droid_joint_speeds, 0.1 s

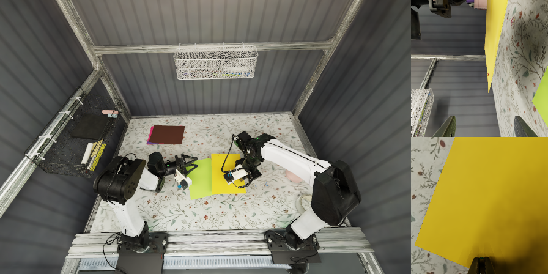R joints 30 95 71 -66 -12 -86, 233 -126 109, -11 18 -98, 89 45 -2, 6. L joints -11 109 27 71 62 96, 317 92 116, 28 -96 -9, -8 7 -99, 57. Camera -79 23 821, 62 2 -79, -1 -100 -3

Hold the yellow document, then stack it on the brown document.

[0.00, -0.02, 0.01, -0.01, 0.00, 0.00, 0.98, -0.38, 0.56, 0.33, 0.61, 0.29, -0.24, 0.39]
